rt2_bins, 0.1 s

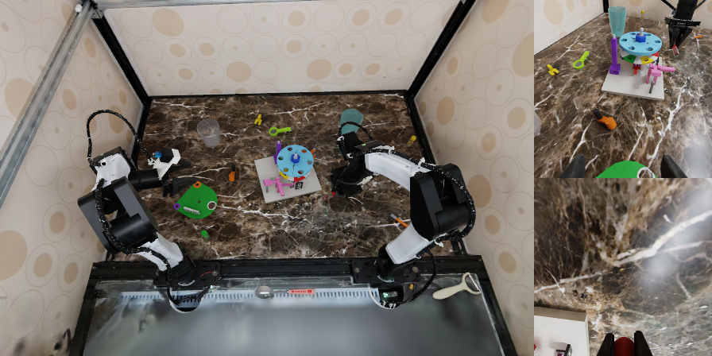R 254 -183 48, -3 21 -98, -93 -38 -6, 17. L 268 288 181, 35 -85 -38, -92 -38 1, 58. Camera -150 43 923, 47 1 -88, -2 -100 -2

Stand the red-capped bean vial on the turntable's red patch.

0 130 132 133 119 118 135 255 128 128 128 128 128 128 95
